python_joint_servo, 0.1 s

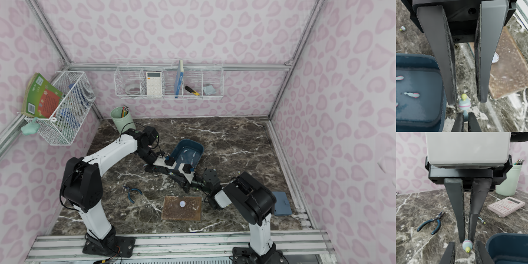R joints 42 112 37 75 -33 0, 274 68 132, 25 97 -2, 97 -25 -2, 22. L joints -18 104 83 -68 37 90, 286 101 126, -20 -58 -79, -95 31 1, 7. Camera -91 -70 877, 64 5 -76, 7 -100 0
right.servo_j([0.728, 1.950, 0.637, 1.304, -0.580, 0.007])
right.gripper.move(0.022)
left.servo_j([-0.314, 1.824, 1.452, -1.192, 0.650, 1.565])
left.gripper.move(0.007)

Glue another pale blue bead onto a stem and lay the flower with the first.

right.servo_j([0.693, 1.835, 0.583, 1.163, -0.613, -0.034])
right.gripper.move(0.023)
left.servo_j([-0.279, 1.828, 1.474, -1.243, 0.612, 1.564])
left.gripper.move(0.000)
